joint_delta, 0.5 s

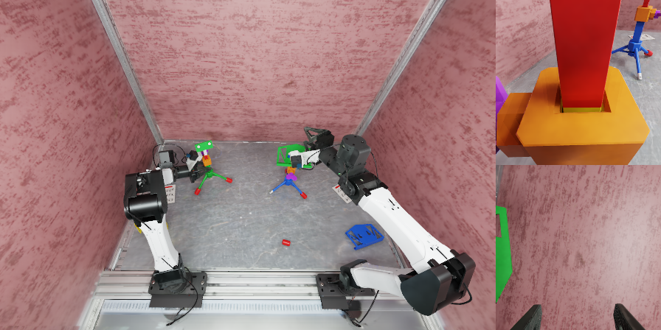R joints 19 72 67 -2 -6 -99, 396 -144 392, 90 43 -13, 5 19 98, 62. L joints 12 116 68 2 72 49, 456 244 133, 41 -88 -23, -91 -41 -6, 20. Camera -120 75 863, 63 -2 -78, 0 -100 3

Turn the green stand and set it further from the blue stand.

R500500500500500500501 L501529497503506504480
